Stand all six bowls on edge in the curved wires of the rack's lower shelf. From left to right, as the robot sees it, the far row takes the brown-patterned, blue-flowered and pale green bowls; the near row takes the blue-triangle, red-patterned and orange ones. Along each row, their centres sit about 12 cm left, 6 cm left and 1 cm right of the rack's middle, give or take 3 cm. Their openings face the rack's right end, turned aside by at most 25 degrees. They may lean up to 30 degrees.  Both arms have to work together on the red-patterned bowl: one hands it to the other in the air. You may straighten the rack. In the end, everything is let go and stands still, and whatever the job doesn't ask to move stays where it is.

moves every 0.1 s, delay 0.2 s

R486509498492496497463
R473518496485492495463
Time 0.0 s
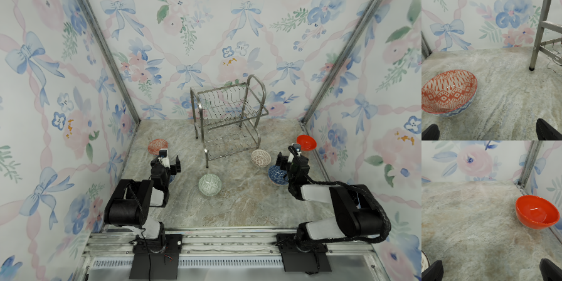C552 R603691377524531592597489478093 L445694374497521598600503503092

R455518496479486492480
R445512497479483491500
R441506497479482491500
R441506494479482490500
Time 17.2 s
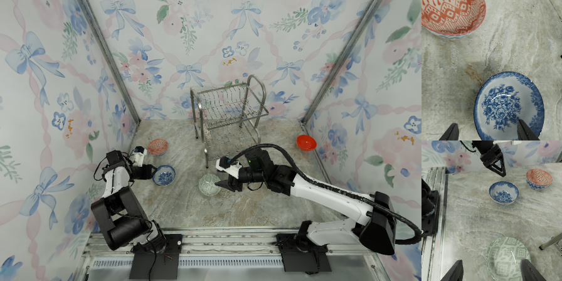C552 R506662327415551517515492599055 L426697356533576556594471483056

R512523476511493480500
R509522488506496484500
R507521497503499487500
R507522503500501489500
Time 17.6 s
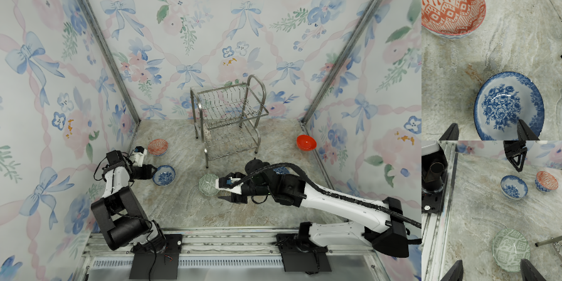C552 R508662315420558518503474597055 L426697356533576556594471483056

R506522503499501490500
R505521502498501490500
R505521502498501491500
R504519502498501492500
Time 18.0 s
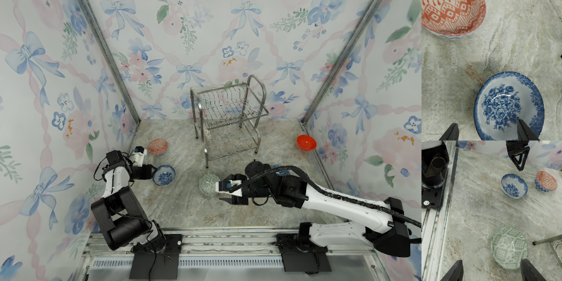C552 R509662315422559519501471596055 L426697356533576556594471483056

R502516501498500493500
R501511501499500496500
R500505501
hold
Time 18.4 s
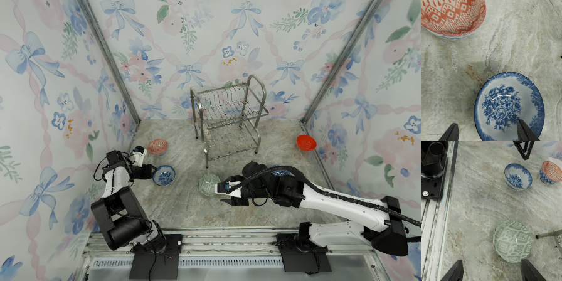C552 R510667315426565518500472596055 L426697356533575557594471483056

hold
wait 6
L495511510502499502500
L491521520504499503500
L496534522503499503500
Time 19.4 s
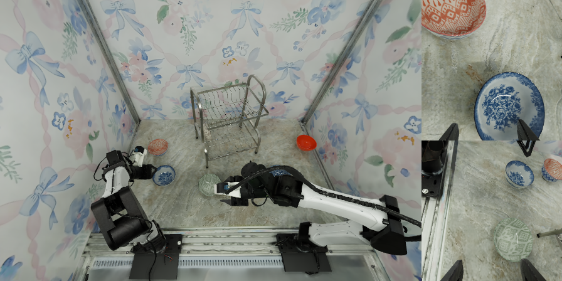C552 R510668315427565518499472596055 L426697357533575557594471483056

L505541517
L512539510500500501500
L514534508
L511526505500500500500
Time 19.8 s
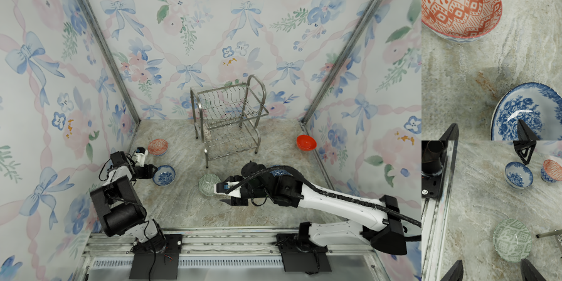C552 R510667315426565519500472596055 L425707362532575558595472484056

L511522501499500500500
L508514499
L507509497
L505507496
